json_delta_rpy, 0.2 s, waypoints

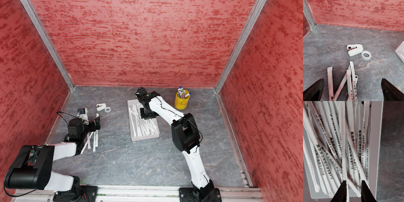R 410 -45 86, 23 0 -97, 19 -98 5, 20. L 378 304 103, 92 1 -40, 4 -100 7, 89. Camera -121 -55 894, 63 0 -78, 1 -100 1

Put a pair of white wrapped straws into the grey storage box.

{"right": {"position": {"x": -6.5, "y": -25.5, "z": 35.3}, "rotation": {"roll": 3.9, "pitch": -7.1, "yaw": 0.3}, "grip": 0.24}, "left": {"position": {"x": -13.0, "y": -3.3, "z": -10.6}, "rotation": {"roll": 0.3, "pitch": 10.1, "yaw": 2.0}, "grip": 0.54}}
